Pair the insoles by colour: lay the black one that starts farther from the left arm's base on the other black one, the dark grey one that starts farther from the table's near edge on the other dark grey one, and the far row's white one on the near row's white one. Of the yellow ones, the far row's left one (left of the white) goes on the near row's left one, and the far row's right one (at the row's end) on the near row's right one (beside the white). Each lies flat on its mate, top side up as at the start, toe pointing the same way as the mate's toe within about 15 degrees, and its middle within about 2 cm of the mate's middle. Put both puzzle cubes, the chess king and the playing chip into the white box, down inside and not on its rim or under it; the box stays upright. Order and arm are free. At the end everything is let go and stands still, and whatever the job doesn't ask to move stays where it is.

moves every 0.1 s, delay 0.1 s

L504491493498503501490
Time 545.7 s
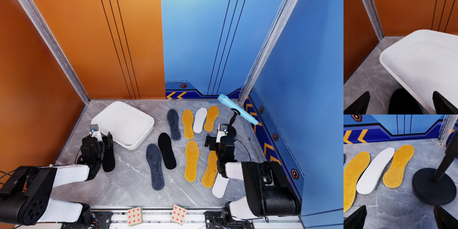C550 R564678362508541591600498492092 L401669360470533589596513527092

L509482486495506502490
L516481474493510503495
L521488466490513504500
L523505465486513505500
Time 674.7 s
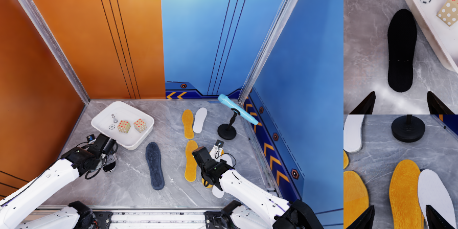C550 R555679332536571561589494455069 L417668324474587542585500553076

R489491536497494504500
R488491542497494505500
R489490551496494506500
R488492540498495505500
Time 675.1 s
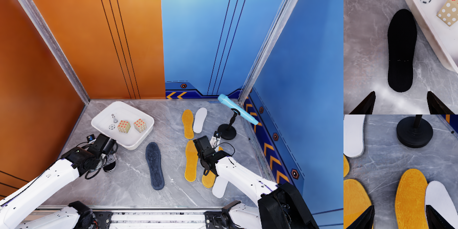C550 R554678342533575557590492458069 L417668324474587542585500553076

R488492540498494506500
R489494541496494506500
R490495549494494506500
R492496538495495505500
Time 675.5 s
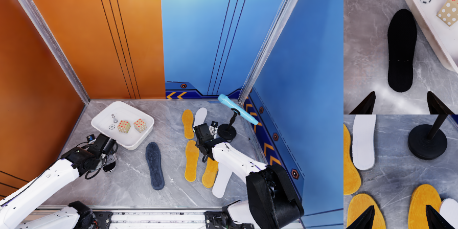C550 R552676355529578555592494461069 L417668324474587542585500553076

R491498535495494505500
R492501535493494504500
R492500544492494505500
R494501535494495504500
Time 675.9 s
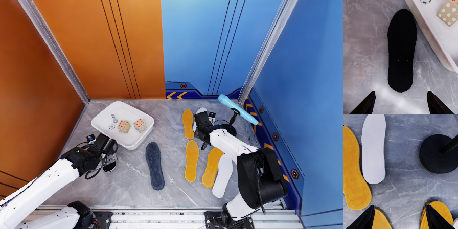C550 R550675367525582552593494464069 L417668324474587542585500553076

R494503532494495504500
R494507529494495504500
R494508533494495504500
R496508529495496504500
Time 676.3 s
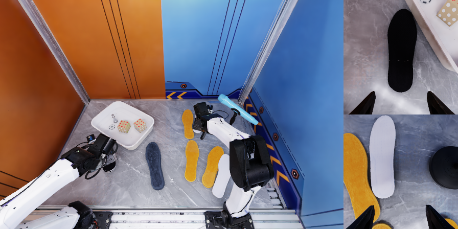C550 R549675377521584549594495468069 L417668324474587542585500553076

R496506521496497504500
R497508516496497503500
R497511513497498503500
R498513513497498503500
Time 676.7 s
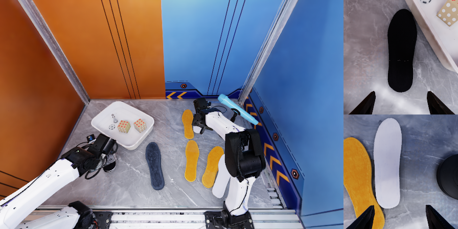C550 R548676382520586547595495470069 L417668324474587542585500553076

R498513512498498503500
R498511513498498503500
R498509513499498503500
R498508515500499503500
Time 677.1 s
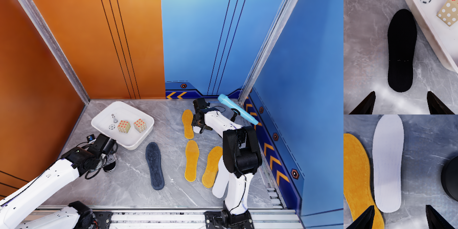C550 R548679384519587545595494471069 L417668324474587542585500553076

R499508513500499503500
R499506511500499503500
R499504510500499503500
R498502509501499503500
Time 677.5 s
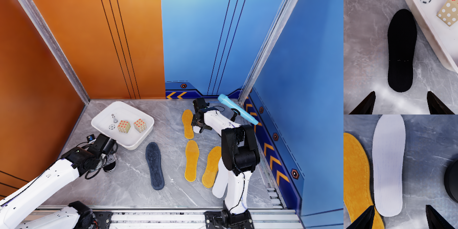C550 R548681384519588544596494471069 L417668324474587542585500553076

R498503509501499503500
R499504508
R499503508
R499500506
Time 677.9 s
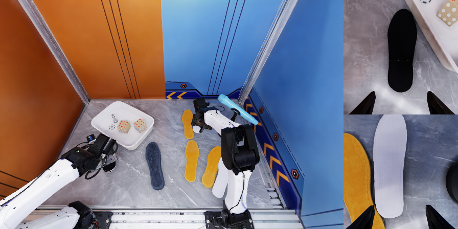C550 R548682386517588544596496471069 L417668324474587542585500553076

R498499504
R498498503
R499499501
hold
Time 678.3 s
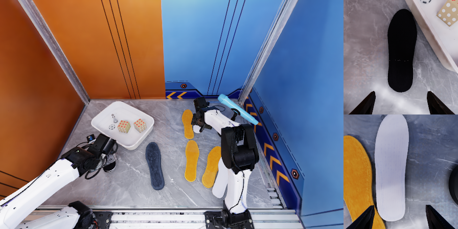C550 R547682387516588545596497472069 L417668324474587542585500553076

hold
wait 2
R497505508499500500507
R494511517499500499507
R493521520
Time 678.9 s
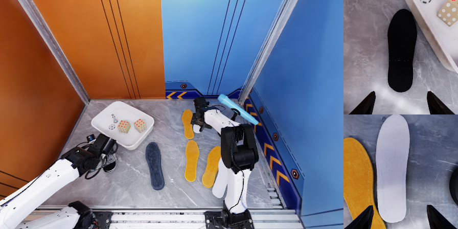C550 R547682390515587546596498472076 L417668324474587542585500553076

R495528514
R498525507
R498519505
R498513504
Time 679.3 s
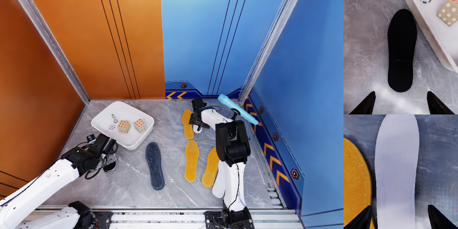C550 R546691393516589543596496472076 L417668324474587542585500553076

R498511504
R499510501
R499513498
R500516495
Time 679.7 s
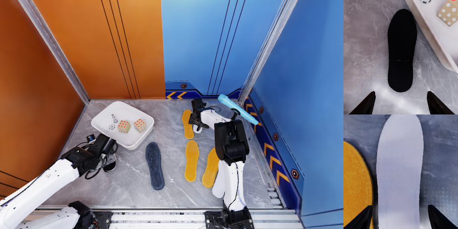C550 R546691395516588546596498472076 L417668324474587542585500553076

R500519494
R500518493
R501519493
R501518493
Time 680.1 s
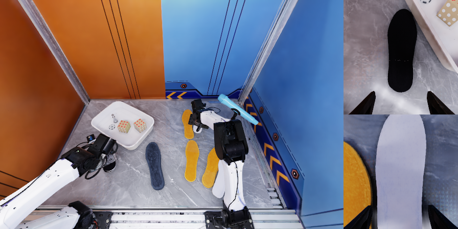C550 R546693396515587546596498472076 L417668324474587542585500553076

R500516492
R501514492
R501514492
R501514491497500499500
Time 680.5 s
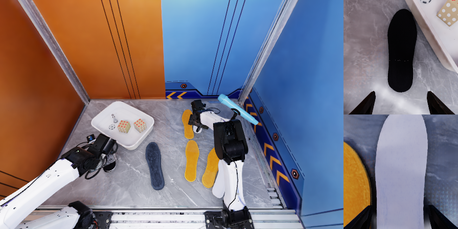C550 R545694396515587547596498472076 L417668324474587542585500553076

R501514491497500499500
R501514491497500499500
R501513490496500499500
R501513490496500499500
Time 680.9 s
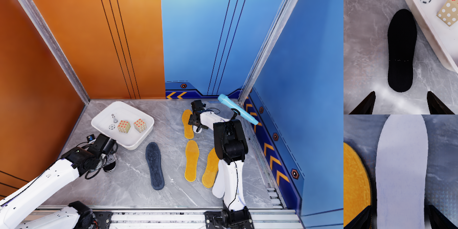C550 R545694396515587548596499472076 L417668324474587542585500553076

R501513490496500499460
R501513490496500499460
R502513489495501498460
R502512490495501498460
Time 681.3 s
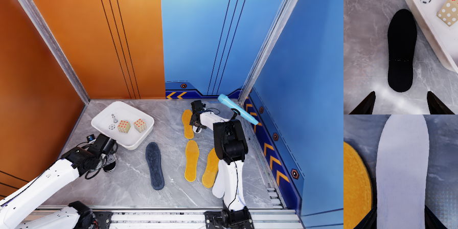C550 R545694396515586548596499472056 L417668324474587542585500553076

R502512490495501498460
R503512490495501498490
R502512490495500499490
R502512490495500499490
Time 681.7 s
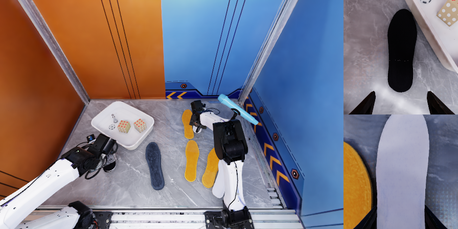C550 R545694396515586548596499472056 L417668324474587542585500553076

R502498495497500499490
R501485499499500500490
R501477499
R501468500
R501470500
R500471503
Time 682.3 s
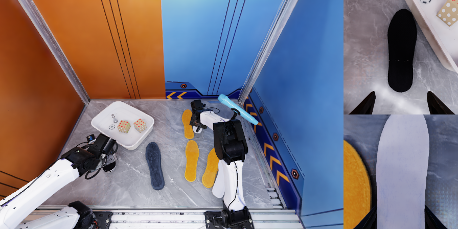C550 R545694395516588545596497472056 L417668324474587542585500553076

R500473505503500501490
R500473506504500501490
R500473506504500501490
R500473507504500501490
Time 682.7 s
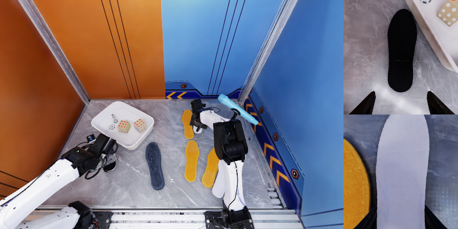C550 R546693394516589543596496472056 L417668324474587542585500553076

R499474507505500501490
R498476509506500502490
R498479509506500502490
R498486509505500501490
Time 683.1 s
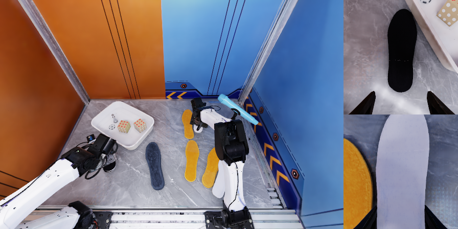C550 R545688395516588545596497472056 L417668324474587542585500553076

R498495505503500501490
R499501502
R500503502
R499503501
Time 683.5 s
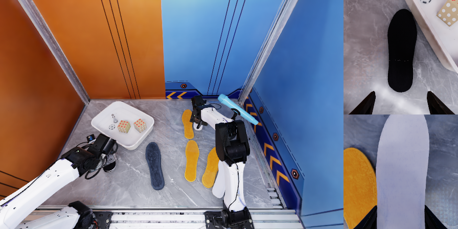C550 R545686396516587547596498472056 L417668324474587542585500553076

R499503501
R500504500
R500504499
R500504498
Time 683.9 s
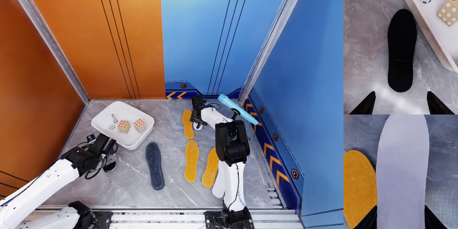C550 R545686397515586548596498472056 L417668324474587542585500553076

R500504498
R500504498
R500504498
R500504498
R500504498
R500504498
R500503498
R500503499
